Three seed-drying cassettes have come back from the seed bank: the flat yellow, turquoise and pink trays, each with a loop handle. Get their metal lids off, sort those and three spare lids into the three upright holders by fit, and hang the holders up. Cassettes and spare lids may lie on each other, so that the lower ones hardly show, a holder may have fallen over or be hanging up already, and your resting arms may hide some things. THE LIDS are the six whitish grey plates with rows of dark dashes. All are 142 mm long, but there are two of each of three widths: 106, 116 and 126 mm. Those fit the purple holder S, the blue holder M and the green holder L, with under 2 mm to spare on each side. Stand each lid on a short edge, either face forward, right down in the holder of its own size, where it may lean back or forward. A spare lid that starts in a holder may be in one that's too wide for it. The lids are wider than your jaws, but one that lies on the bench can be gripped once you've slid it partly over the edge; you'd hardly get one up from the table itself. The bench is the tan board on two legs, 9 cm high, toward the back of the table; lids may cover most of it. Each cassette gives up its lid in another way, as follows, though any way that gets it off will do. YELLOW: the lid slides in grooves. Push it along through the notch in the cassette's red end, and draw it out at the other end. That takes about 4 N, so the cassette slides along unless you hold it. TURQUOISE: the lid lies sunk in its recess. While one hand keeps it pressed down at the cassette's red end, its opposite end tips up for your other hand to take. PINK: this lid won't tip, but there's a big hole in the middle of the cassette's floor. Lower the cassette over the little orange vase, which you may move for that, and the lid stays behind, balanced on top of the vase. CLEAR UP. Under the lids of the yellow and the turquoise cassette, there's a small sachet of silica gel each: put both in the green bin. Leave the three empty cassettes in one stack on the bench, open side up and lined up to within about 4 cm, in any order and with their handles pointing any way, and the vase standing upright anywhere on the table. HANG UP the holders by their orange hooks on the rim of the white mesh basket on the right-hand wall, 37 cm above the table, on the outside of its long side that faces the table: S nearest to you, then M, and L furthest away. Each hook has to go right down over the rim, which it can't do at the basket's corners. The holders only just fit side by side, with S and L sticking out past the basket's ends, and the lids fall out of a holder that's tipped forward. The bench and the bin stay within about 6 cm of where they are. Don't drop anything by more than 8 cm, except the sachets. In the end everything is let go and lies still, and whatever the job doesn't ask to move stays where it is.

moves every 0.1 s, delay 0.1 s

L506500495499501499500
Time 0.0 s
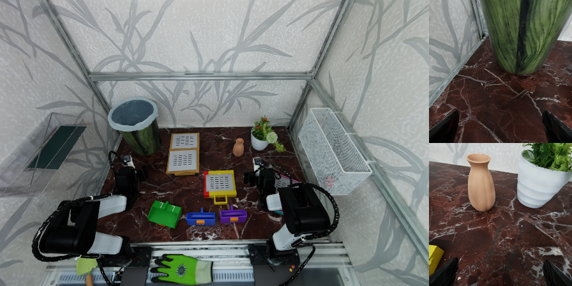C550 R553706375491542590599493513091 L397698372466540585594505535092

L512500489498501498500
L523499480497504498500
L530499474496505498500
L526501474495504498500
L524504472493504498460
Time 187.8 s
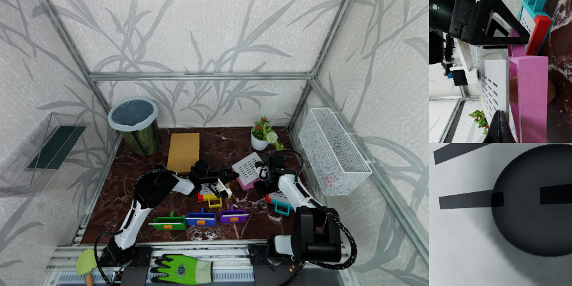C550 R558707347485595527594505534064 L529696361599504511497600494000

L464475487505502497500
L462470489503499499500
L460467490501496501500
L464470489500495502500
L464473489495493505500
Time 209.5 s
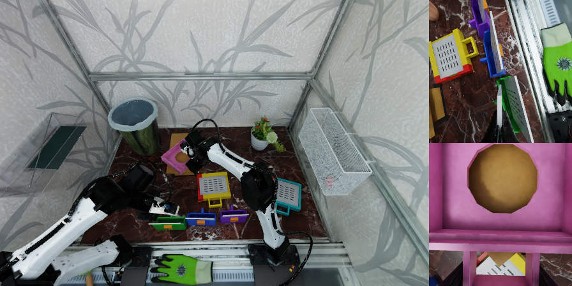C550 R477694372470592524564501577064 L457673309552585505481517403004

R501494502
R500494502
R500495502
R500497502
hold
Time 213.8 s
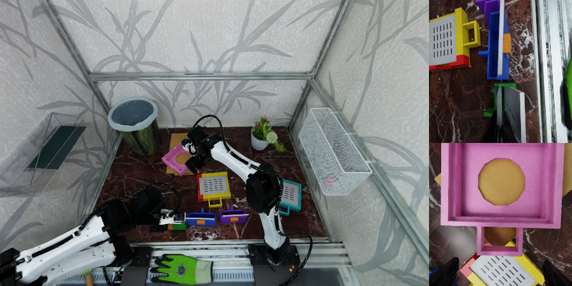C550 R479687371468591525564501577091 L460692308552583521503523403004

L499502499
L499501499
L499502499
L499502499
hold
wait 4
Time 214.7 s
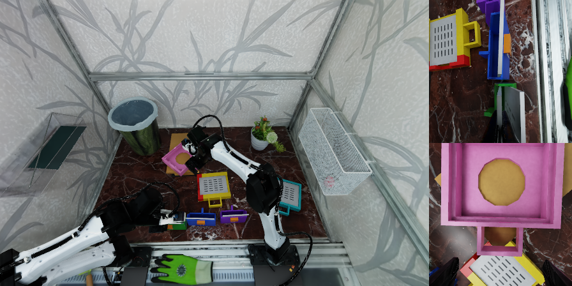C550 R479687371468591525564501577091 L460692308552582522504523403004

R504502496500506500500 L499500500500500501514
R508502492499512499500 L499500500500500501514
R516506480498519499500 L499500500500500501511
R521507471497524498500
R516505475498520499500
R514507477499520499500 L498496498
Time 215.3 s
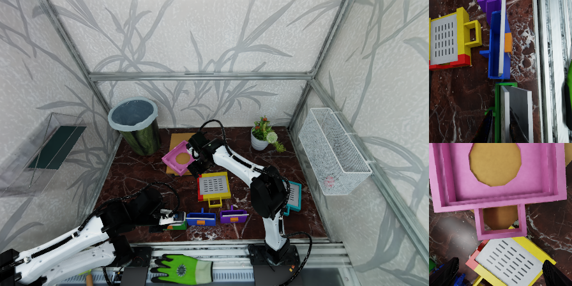C550 R484689364474593526575502567091 L460692308552582522504524403017

R516514477499522499500 L497492497
R516517478499519498500 L497492497
R516518475499520498500 L494484496
R516517475500522499500 L493476496
R516516477500520499500 L494474497
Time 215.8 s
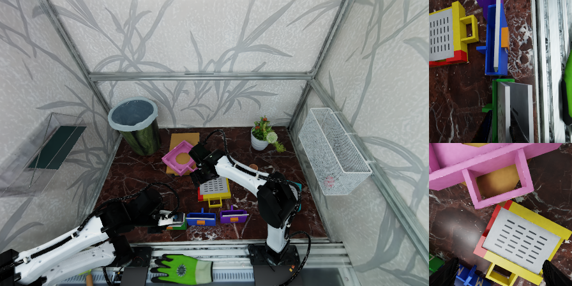C550 R489694354481595527587503550091 L458692307550584521503522403017

R517517476499521499500 L495475497
R517519476499522499500 L494478497
R517519477499520499500 L495480498
R516519478500517498500 L498483499
R515517482501515498500 L500487499
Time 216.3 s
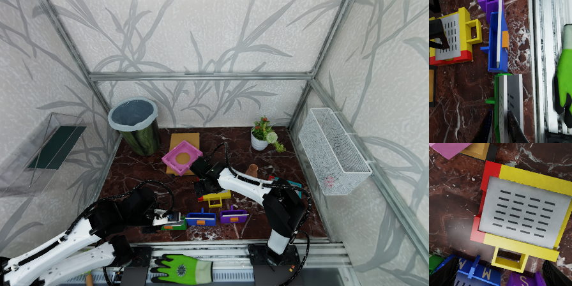C550 R495701343488596526595504530091 L456686306550584522504523403017

R514516484501514498500 L501489500
R513514486501512498500 L502489501501501497500
R511511490501510498500 L503488501501500496500
R510510492501508498500 L503488501501500496500
R510509493501506497500 L503489501500501497500
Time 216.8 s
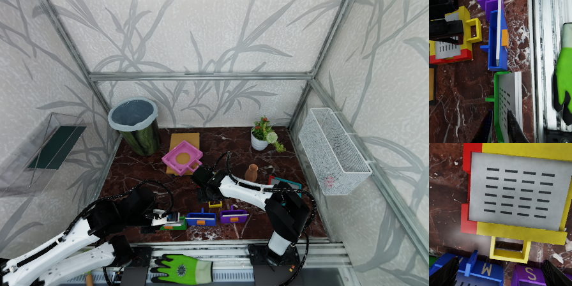C550 R498705337491596526598504518091 L455685305549584522503523403017

R510510492501505497500 L503493500
R510510492501505496500 L502498499
R510510492501505496500 L501502499
R511510492500504496500 L500502499
R511509494501504496500
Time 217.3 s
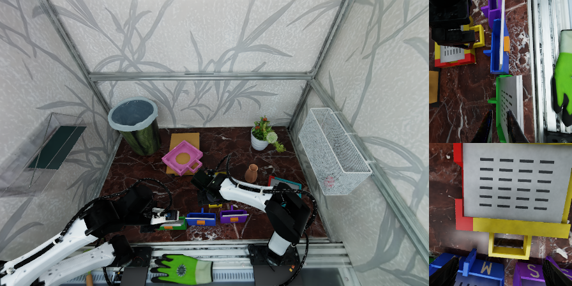C550 R498707334492596525599504513091 L456682306552582522504524403017

R510507496501503496500
R508505497501502497500
R508504498501502497500
R508504498501501497500
R508505498501501497500
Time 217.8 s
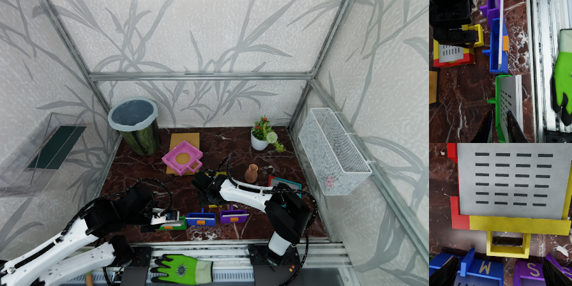C550 R499708334493597525599504512091 L456682306552583521503523403017

R507504498501501497500
R505503499501501497500
R502501500
hold
hold
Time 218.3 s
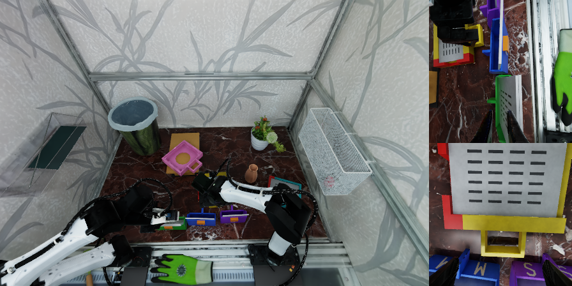C550 R501709333496596526599502511091 L456682306552583521503523403017

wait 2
R500505500
R500508501
R500517502
R500526504
R499532505
R499534507
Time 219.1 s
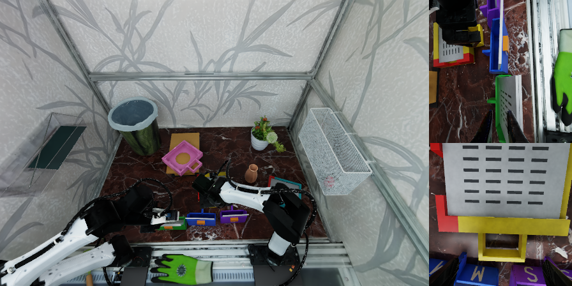C550 R501712333496596526599501510091 L456682306552583521503523403017

R498528508
R497522508
R498514507
R499509506
R500507504500500500460
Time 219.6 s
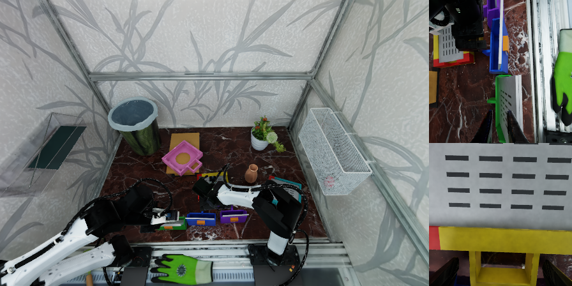C550 R501720334496596526599501511091 L456682306552583521503523403017

R501507503500500500460
R502507503499500499479
R502507502499500499487
R502507502499500499487
R502507502499500499487
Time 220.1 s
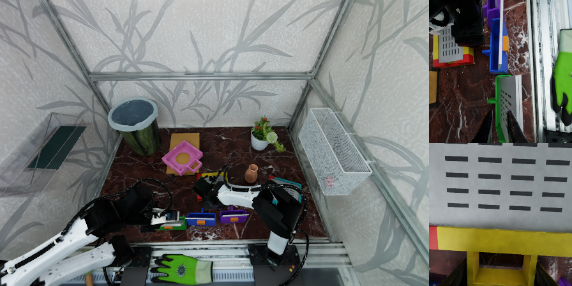C550 R500720334496596527599501511064 L456682306552583521503523403017

R502502502
R502496501
R503485500
R503473500498502499490
R510464502497505497490
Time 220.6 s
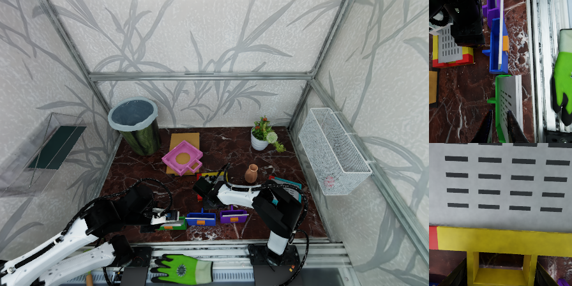C550 R501719335496596527599501511064 L456682306552583521503523403017

R515458504497509495490
R523452512498512494490
R530448518500514492490
R529442528504512493490
R526438533508509494490
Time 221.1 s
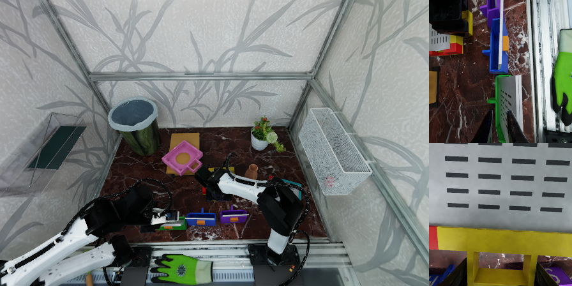C550 R507709340507598521600493499064 L456682306552583521503523403017

R516440539510506497490
R510444543511505500490
R506460545509507502490
R503478545506509503490
R502490537504509503490
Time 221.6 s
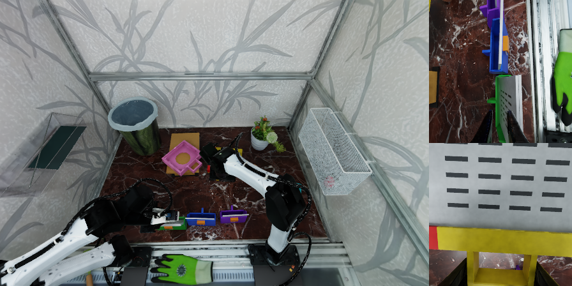C550 R511692357508595530599496487064 L456682306552583521503523403017

R499503531502508503490
R494510528502507505490
R490512527503507506490
R487516523503505507490
R485514518503503507490
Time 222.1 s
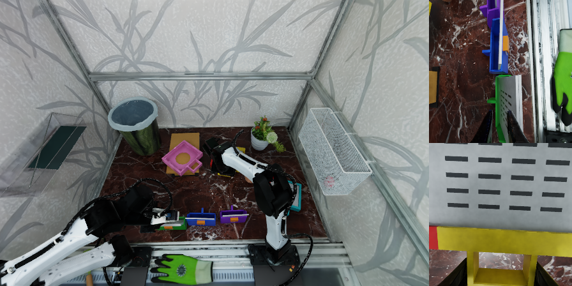C550 R513702368511596525597494478064 L456682306552583521503523403017

R484512515504502507490
R485511512503502506490
R489506508502502505490
R491505505502501504490
R493503504502501503490
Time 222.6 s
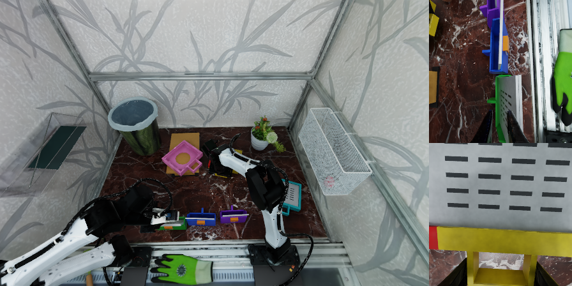C550 R510710371508597525597498476064 L456682306552583521503523403017

R494503503502501503490
R494504503
R494503502
R494502502
R493502503
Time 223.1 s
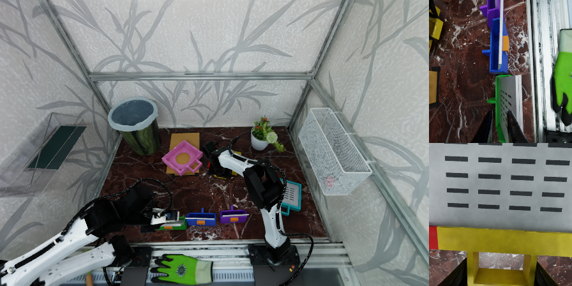C550 R509714371507597524597499476064 L456682306552583521503523403017

R494500502502500502490
R494498502
R494495501
R494493502
R495493501
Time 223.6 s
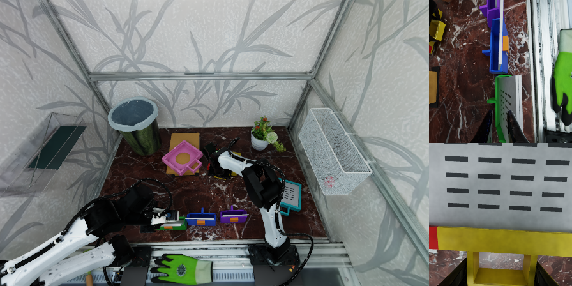C550 R509716372506597524597500476064 L456682306552583521503523403017

R495493501
R495493501
R496493502
R497493502
R497493502
R497493502
R497494502
R497494502
R497494502
R497494502
R498494502
R498495501
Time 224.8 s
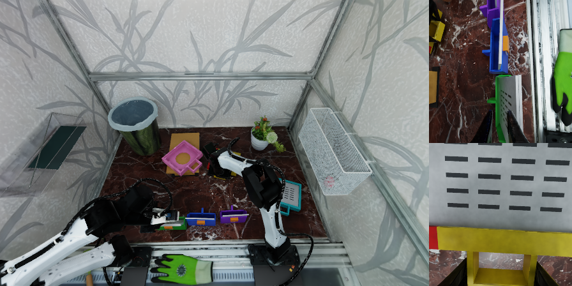C550 R508716372506597525597500476064 L456682306552583521503523403017

R499496501
R500496500
R500497500
hold
hold
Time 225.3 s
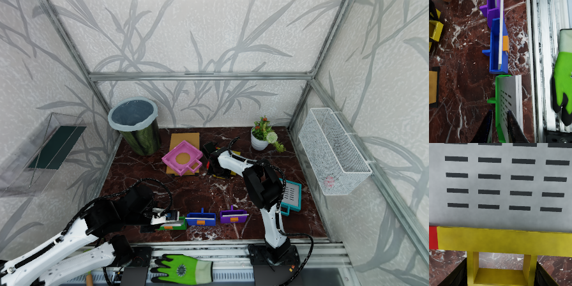C550 R508715372505596526597501476064 L456682306552583521503523403017

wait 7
R500505500
R500507500500499500490
R500513500
R499518499501498500490
R500522498
R501524496
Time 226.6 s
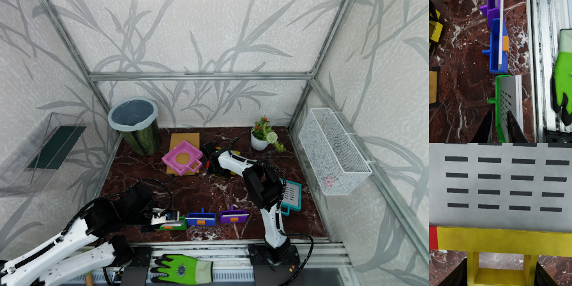C550 R507715373504596527597503476064 L456682306552583521503523403017

R502520497
R502517498
R502516498499499499528 L504496507500494498500
R503515497498499499528 L509491514501488496500
R503515496498499498519 L518488525502483493500
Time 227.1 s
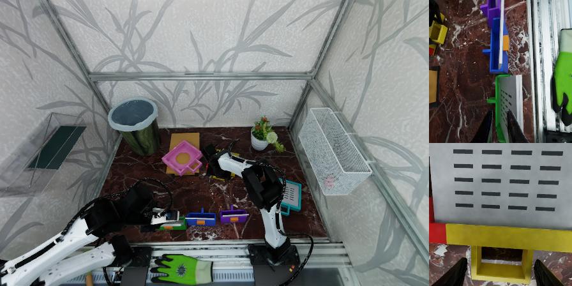C550 R507717373503596529597504476081 L456683306551583522505523403017

R505515494497499498500 L527483535503479490500
R505514494497500498500 L528481534504481489500
R504506494497500498500 L531483536506481488500
R502499495497501498500 L533486538507481487500
R502495496 L531488535507482487500
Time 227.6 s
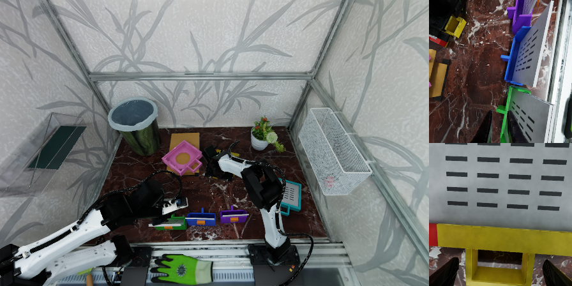C550 R507719372503596529597504477091 L463683316548582532526522406017

R501484494 L532491537507481486540
R500472494 L533495538508480486540
R498467496 L530497534507482487540
R504457497502503502500 L530502534507481487535
R510449497504505503500 L530504535507480486525
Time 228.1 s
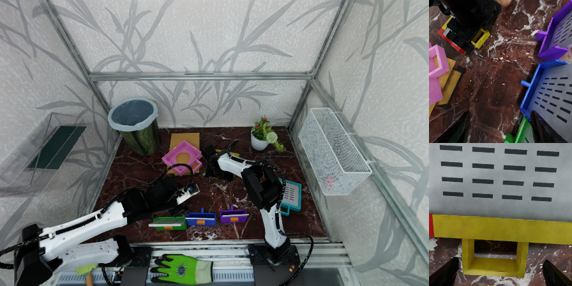C550 R508717370506597525597500478091 L473685328547575546546523414074

R512450498504506503500 L527504531506482487508
R519451499505508504500 L525504530506482487500
R526453500505509504500 L525502530507482486500
R532453499505510504500 L526503530507482486500
R536454496505510504500 L526504529507482486500
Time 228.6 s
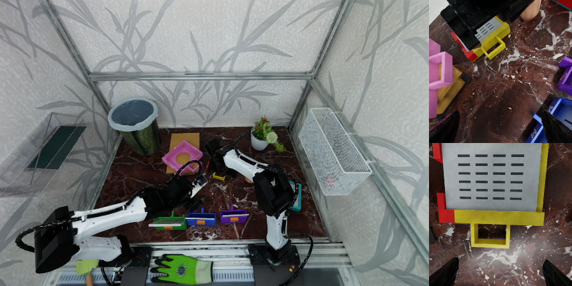C550 R512703370503595530596505473091 L482691338543569558564522426090

R537458493504510503500 L526501530508482486500
R537461491503509503500 L527498531508482485500
R537463491503509503500 L528495532509481484500
R537463490503509503500 L529492532510481483500
R537463489503509504500 L529492531510482482500
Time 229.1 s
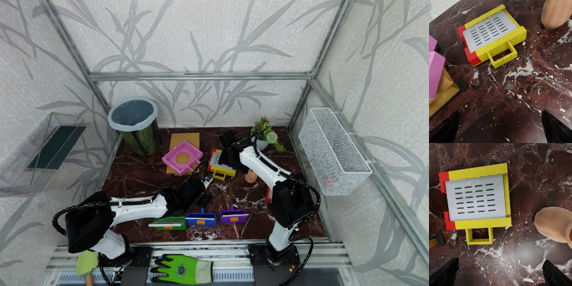C550 R525688370503593536592512463091 L489700347535564568578520441090

R526473490501506503500 L521488523509486485500
R524474491502506503500 L521492526509485485500
R523473492503506503500 L524496529509482484500
R520474494503505503500 L524498526508484485500
R514477495503504503500 L521501523508485486500
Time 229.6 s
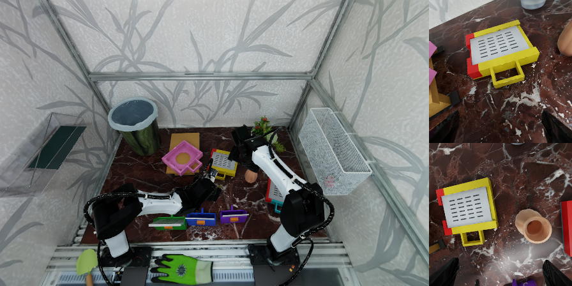C550 R536679368504592539588515455091 L497705356529556577589514456090

R506483496502501502500 L517498520508487487500
R501486498502500502500 L518497520509487487500
R501486499503500502500 L516498517508489488500
R501486499503500503500 L512494511506491490500
R500486499503500503500 L510493509506493491500
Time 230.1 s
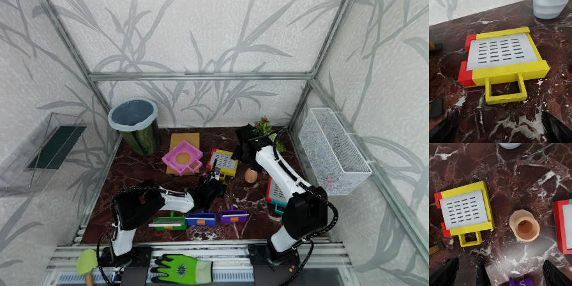C550 R538678367505592539587515453091 L502711363524550584595508469090

R501486500503501502500 L510493508505494492500
R501490501 L510496507505495493500
R501495501 L509499505504495494500
L509499505504496495500
L510498505504496495500
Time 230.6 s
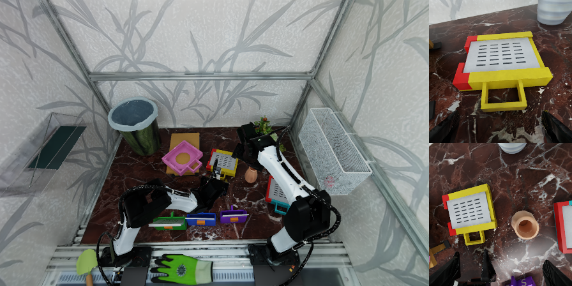C550 R538674367503591541587518454091 L504712365522547586596504473090

L509496505504496495500
L507494503504496495500
L505493502504497495500
L505493501504497496500
L505493501503498496500
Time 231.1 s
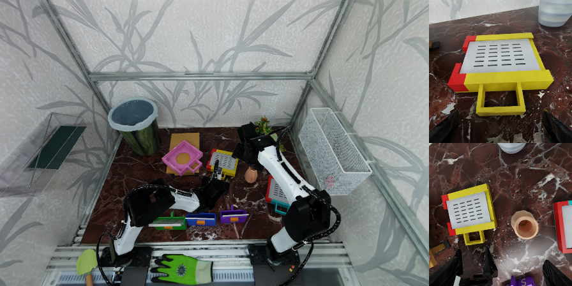C550 R538674367503591541587518454091 L505713366521545587597503475090

L504495500503498497500
L504495500502498497500
L503496501
L501497501
hold
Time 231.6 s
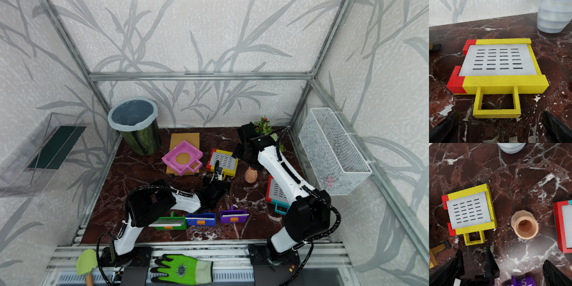C550 R538674367503591541587518453091 L507712366521542588597501477090

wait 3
R506494497500502500500 L499503503500502501500
R512487493500504500500 L499504507500503501500
R521477488501506500500 L499508510
R526468485502507501500 L500513511499503502500
R528464483503507501500 L500515513499503501500
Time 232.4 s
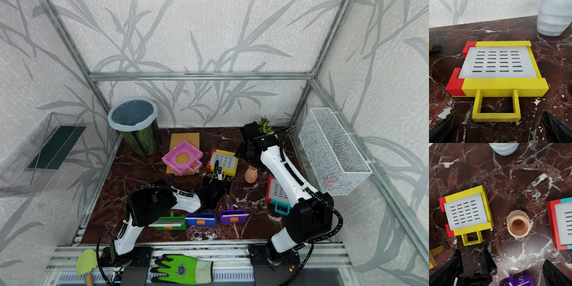C550 R542671366505591541584518450091 L506713368521541589597500477090

R528466482502507501500 L504516515
R526470482501507500500 L506516517
R517482486500504500500 L507513515500502500500
R508492491 L505511512
R501500494 L504505507
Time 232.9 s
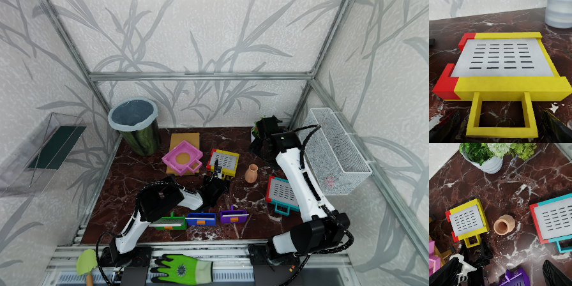C550 R553658361508589545579523442091 L506720373520542588598501478090

R500502498 L502501505
L501499504500502500460
L502499504500502500460
L502500503500503500479
L502500503500503500486
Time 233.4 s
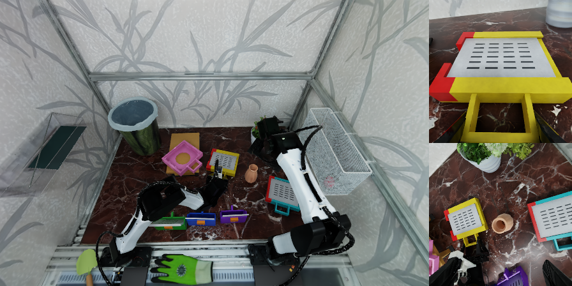C550 R553658360508589545579522442091 L507721373520542589598501478064

L501500503500502500486
L501500502500502500486
L501495500
L501490499
L502477498499502501490
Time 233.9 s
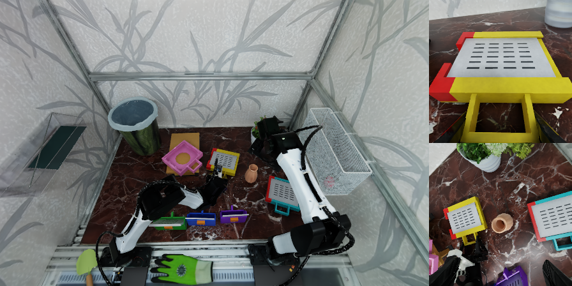C550 R553658360508589544579522442091 L507721374521542588597501477064

L504465498499503502490
L508451495501507503490
L513441494503511503490
L513443495505510501490
L511439494507510500490
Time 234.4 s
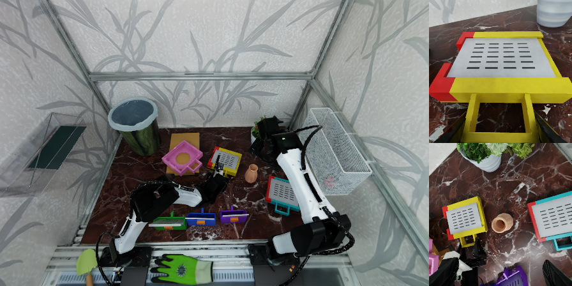C550 R553658360508589544579522443091 L508714373525545586595506469064

L509438493509509501490
L507433492510510501490
L507431488511511501490
L507432484511512502490
L507439481510512502490
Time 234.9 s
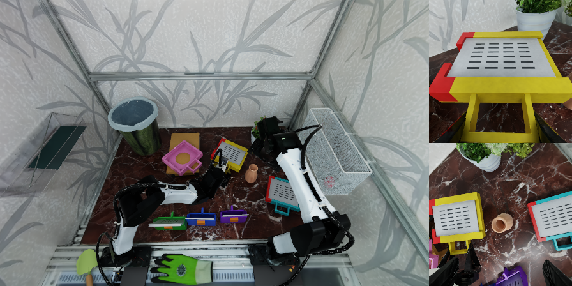C550 R553659360508589544579521443091 L511696372534539585590512458064

L515449473510515504490
L521457467509517505490
L520467469508515505490
L524472468508515505490
L527473467508515505490
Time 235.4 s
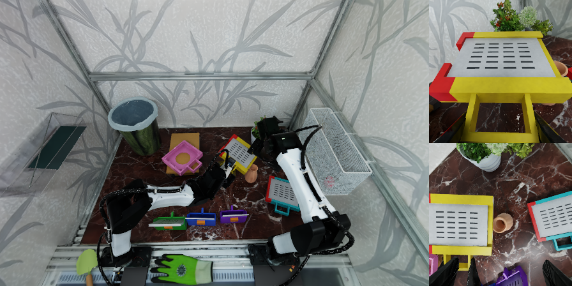C550 R553659360508589544579521443091 L518685364546535581579524444064

L526472471508513503490
L531472470508514502490
L533477469509515504490
L531479473508513503490
R501502501498504500500 L533489473507513503490
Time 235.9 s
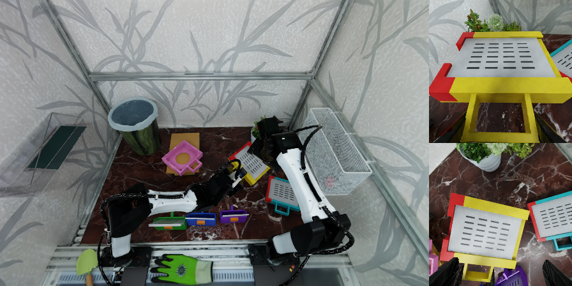C550 R553659360508589544579521443091 L528683354557536574564536433064

R502504503497507499500 L533499474506513505490
R503505502497509499500 L529502477505512504490
R504511504494513498460 L526503479504510503490
R504513505492515498460 L523499482504508501490
R503512506492514497473 L521493486504506499490
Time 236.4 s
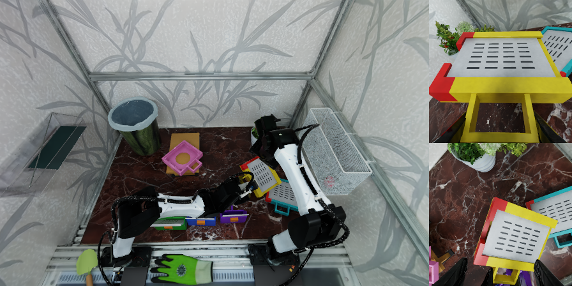C550 R553661362511591539574519435062 L537690345563540566549546426064

R503514503491513497493 L516487490503504497490
R502512500491512497500 L511482494502502495490
R502511500492510497500 L509479496502501494490
R502510499492509496500 L508479497501501494490
R501508496494506496500 L508479497501500493490
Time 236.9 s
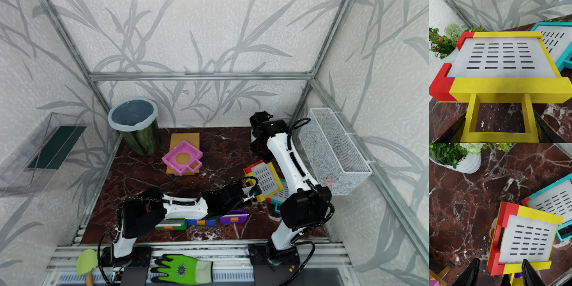C550 R554665367517595528564511424045 L540692343564542564543549425064

R501507496494505496500 L508479497501500493490
R501507495494505497500 L507481497501500494490
R501508497493505496500 L505484497501500495490
R501509497493504496500 L503487499501500495490
R501506495495503496500 L501489501501499496490
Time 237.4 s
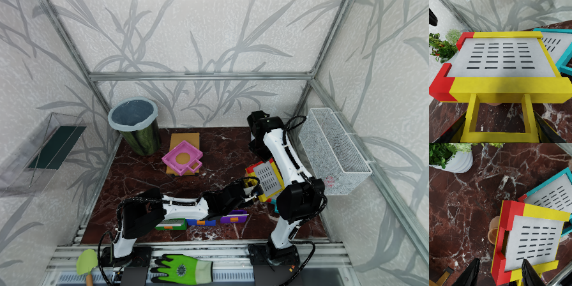C550 R554668368519596521560506420045 L541690342566540564543549424064

R501504494496502497500 L500489502500499496490
R501501493497501497500 L499491501500499497490
R501501494498501497500 L499493501
R501501494498501497500 L499493501
R501502494498501497500 L499494501
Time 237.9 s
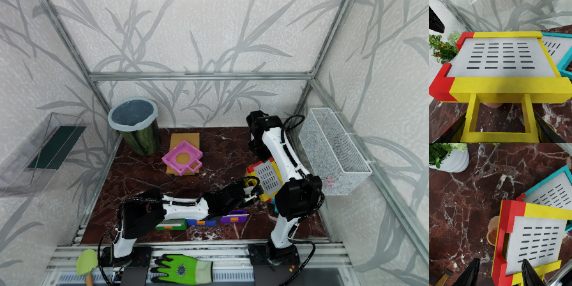C550 R554669368520596519558504419045 L542689342567539564545548424064

R501502495498500497500 L498495501
R501502496 L498497501
R501502497
R501502498 L499502501
R500502498 L499504501
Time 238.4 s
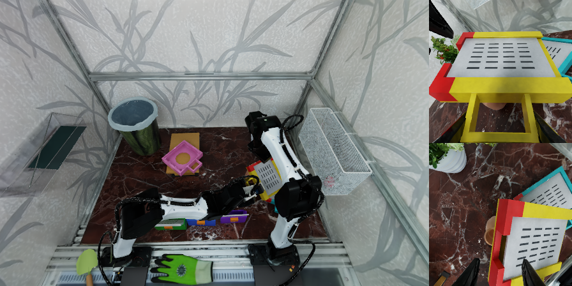C550 R554669367522596518558502419045 L542687342567537564546547425064

R500502499 L498504501
R500502499 L499504500
R500502499 L499504500
R500502499 L499504500
L499504501
L499504500
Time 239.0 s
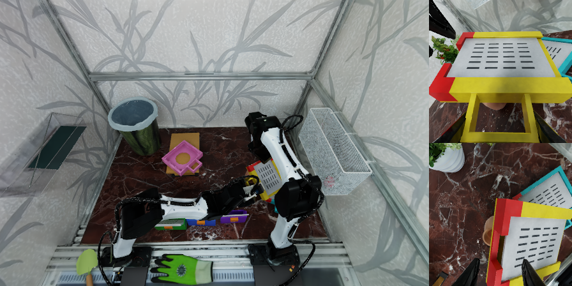C550 R554669367523596517558501419045 L542687342567537564546547425064

L499504500
L499504500
R502500501500501502500 L499504500
R505501501 L499503499
R507504499500502503500 L499503499
R509508498500502502500 L499503500
R508510498500502503500 L499503500
R505508499502501503500 L499503500
R502505500504500503500 L499503500
